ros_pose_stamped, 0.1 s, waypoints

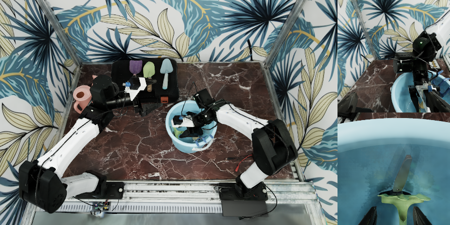R 237 -45 114, -11 69 -72, 98 21 5, 46. L 283 52 341, 28 -96 -9, -95 -26 -19, 92. Camera -141 -10 940, 50 2 -87, 1 -100 -2
right_pose: {position: {x: 0.2367, y: -0.0446, z: 0.1139}, orientation: {x: -0.575, y: -0.727, z: -0.252, w: 0.278}}
right_gripper: {position: 0.0465}
left_pose: {position: {x: 0.2833, y: 0.0516, z: 0.3412}, orientation: {x: 0.543, y: -0.498, z: 0.578, w: 0.351}}
left_gripper: {position: 0.0919}

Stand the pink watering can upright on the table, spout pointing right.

right_pose: {position: {x: 0.2316, y: -0.0444, z: 0.1166}, orientation: {x: -0.573, y: -0.720, z: -0.254, w: 0.299}}
left_pose: {position: {x: 0.2840, y: 0.0518, z: 0.3411}, orientation: {x: 0.545, y: -0.497, z: 0.577, w: 0.350}}
left_gripper: {position: 0.0929}
